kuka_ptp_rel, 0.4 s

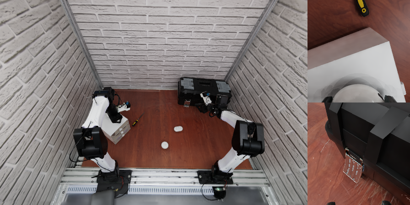R joints -8 98 61 0 -36 -24, 468 -275 138, 71 48 -52, 55 -83 -2, 43. L joints 5 95 89 -81 6 61, 310 313 165, 5 -10 -99, -83 -55 1, 50. Camera -121 81 877, 63 -1 -78, 0 -100 2

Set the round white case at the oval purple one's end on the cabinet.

R: GRIP(43.6)
L: PTP_REL {A1 0.10, A2 -0.25, A3 -0.40, A4 0.37, A5 0.18, A6 0.06}
L: GRIP(60.2)
